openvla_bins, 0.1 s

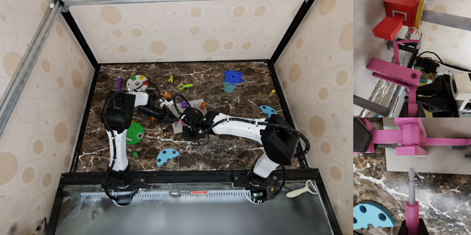R 57 91 915, -27 30 91, 95 -7 30, 12. L -3 15 946, 93 37 5, 26 -54 -80, 9. Camera 923, -2 -47 -88

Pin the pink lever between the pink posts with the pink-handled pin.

128 126 130 128 129 129 0 128 128 128 128 128 128 0
